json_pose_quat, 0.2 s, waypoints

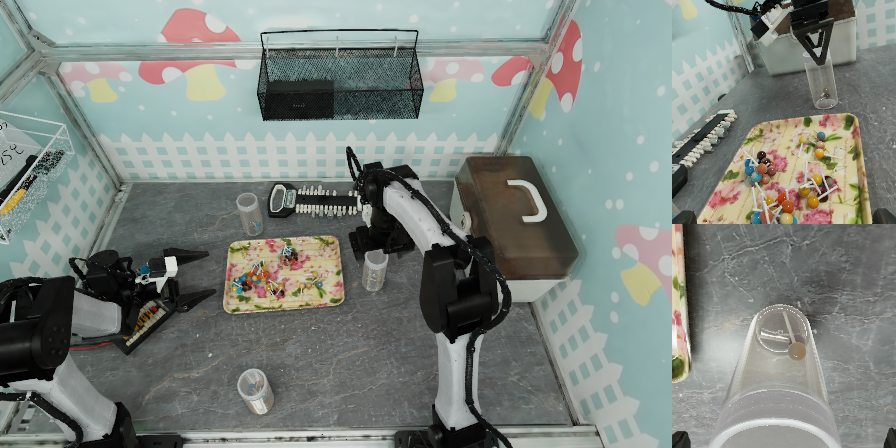R 376 -194 120, -1 0 -100, 22 -98 0, 88. L 323 187 144, 32 -95 -5, -92 -29 -26, 83. Camera -123 -80 864, 63 -2 -78, -2 -100 1
{"right": {"position": [0.376, -0.194, 0.120], "rotation": [0.002, 0.994, 0.109, -0.005], "gripper": 0.088}, "left": {"position": [0.323, 0.187, 0.144], "rotation": [0.325, 0.525, -0.497, 0.609], "gripper": 0.083}}

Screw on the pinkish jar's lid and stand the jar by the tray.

{"right": {"position": [0.375, -0.193, 0.150], "rotation": [-0.002, 0.994, 0.109, 0.005]}, "left": {"rotation": [0.325, 0.526, -0.496, 0.609], "gripper": 0.084}}
